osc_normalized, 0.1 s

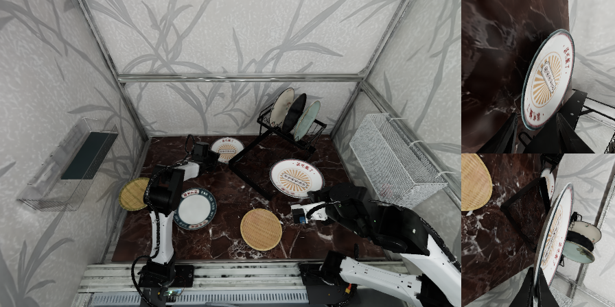R 175 -193 318, 74 26 -62, 59 20 78, 5. L 533 134 52, 68 -40 -62, 53 -31 79, 45. Camera -120 65 883, 64 0 -77, -1 -100 0

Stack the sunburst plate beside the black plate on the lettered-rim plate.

[0.000, 0.000, 0.000, 0.000, 0.000, 0.000, 1.00, 0.026, -0.019, -0.024, -0.003, 0.003, 0.000, 0.05]
